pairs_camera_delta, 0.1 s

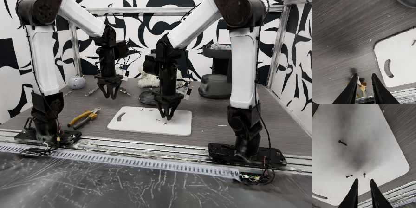R 39 42 798, -1 92 39, 67 30 -68, 24. L -189 -34 907, 1 92 40, 85 21 -49, 27. Camera 393, 0 -92 -39

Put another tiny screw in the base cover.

R: position x=+0 y=-2 z=-4 rotation rx=+0.2 ry=-0.2 rz=-0.5 grip=+1 | L: position x=+0 y=+0 z=+0 grip=+1
